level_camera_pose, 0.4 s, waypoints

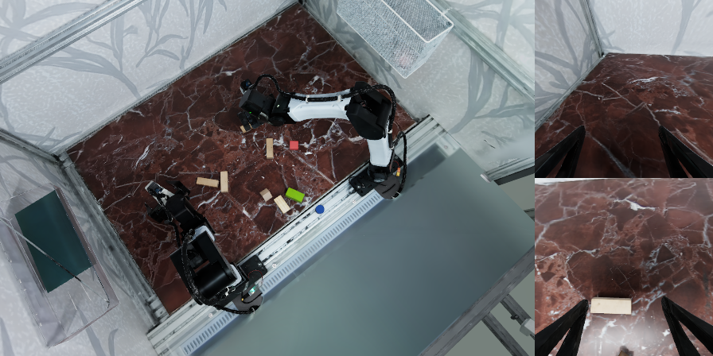R -50 994 517, -36 80 48, 82 2 57, 92. L -360 995 216, -75 39 53, 60 7 80, 92. Camera 1064, 0 96 26, 100 0 0
R487748379464580548582502557092 L410749304425539553560507580092

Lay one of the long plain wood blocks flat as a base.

R485752377472588539585504552092
